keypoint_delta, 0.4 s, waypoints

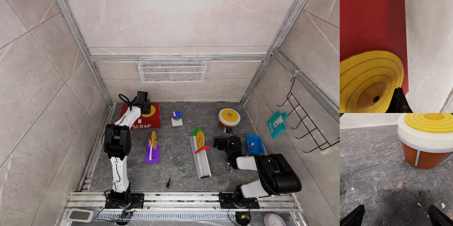R 349 844 470, 0 52 86, 100 6 -3, 95. L -163 750 688, 8 71 70, 7 -70 71, 0. Camera 901, 0 77 64, 100 0 0

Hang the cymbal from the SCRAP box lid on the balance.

L496513495500498502500498502
